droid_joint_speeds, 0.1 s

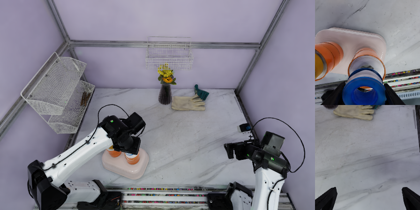R joints -31 39 43 -55 -27 -31, 207 -333 191, 69 12 -71, 17 -99 0, 95. L joints -42 73 71 -79 -7 -31, 183 164 190, 18 -2 -98, -19 -98 -2, 53. Camera -139 36 880, 65 0 -76, 1 -100 0

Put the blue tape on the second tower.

[0.00, 0.00, 0.00, 0.00, 0.00, 0.00, 0.00, -0.02, -0.01, -0.13, 0.11, 0.00, -0.02, 0.57]
